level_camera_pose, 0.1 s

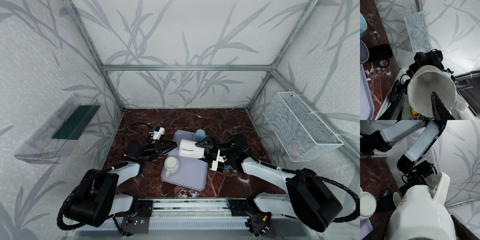R 82 539 256, -99 -5 -11, 2 -95 32, 74. L -31 563 299, 98 -8 16, -4 -97 -24, 35. Camera 799, 0 77 64, 100 0 0
R520635314401495489502405532074 L492641325598492516496403476035

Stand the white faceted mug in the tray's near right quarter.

R521631315401491490506404526033 L492641325598492517496403476036
